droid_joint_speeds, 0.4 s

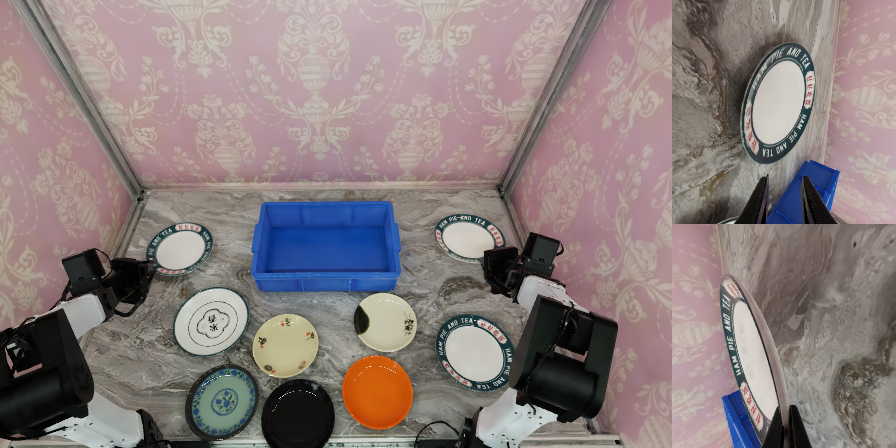R joints -25 94 51 -3 -26 66, 407 -410 95, 74 14 -66, -65 -11 -75, 6. L joints 26 91 44 5 29 -67, 393 404 94, 79 -15 -59, 58 -10 81, 25. Camera -118 -49 887, 63 0 -78, 0 -100 -1

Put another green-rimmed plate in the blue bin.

[0.24, -0.15, 0.29, -0.42, -0.43, -0.12, 1.00, 0.00, 0.00, 0.00, 0.00, 0.00, 0.00, 0.75]
